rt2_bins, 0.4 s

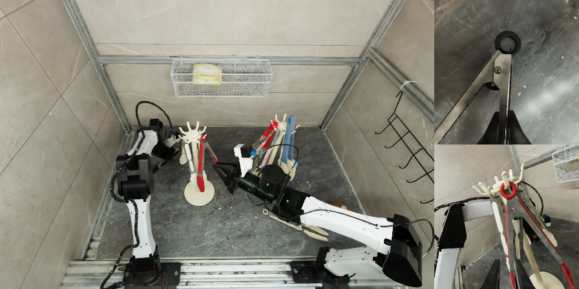R 252 68 333, 56 83 -2, 77 -53 -36, 17. L 489 302 49, 19 -20 -96, -53 -84 7, 10. Camera -115 85 886, 64 -2 -77, -1 -100 1

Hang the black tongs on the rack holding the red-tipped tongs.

0 128 128 128 128 128 128 209 131 129 136 129 124 128 255
